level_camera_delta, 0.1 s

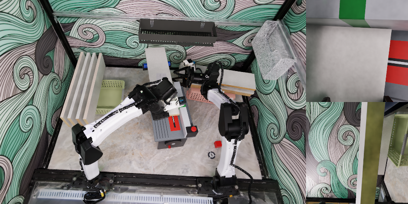R 129 745 604, -99 -1 10, -1 100 5, 59. L 61 737 398, 31 90 31, 22 25 -94, 50. Camera 1000, 2 86 51, 100 -2 0

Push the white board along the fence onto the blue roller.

R478511504494494499488 L498490508501499499501
